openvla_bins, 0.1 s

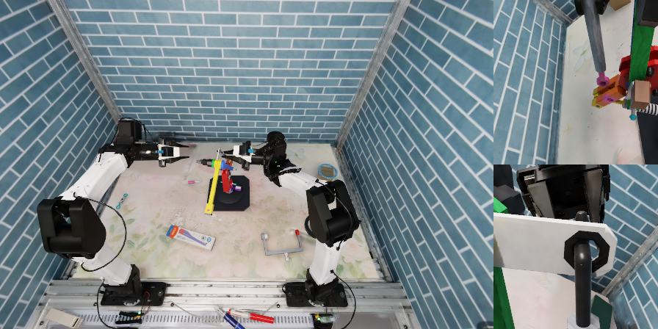R -76 -35 782, -100 -7 5, 7 -99 13, 10. L -220 -45 791, 89 -3 46, 0 100 5, 34. Camera 861, 1 -65 -76

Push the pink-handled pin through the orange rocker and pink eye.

128 128 128 128 128 128 0 126 129 134 124 126 127 95
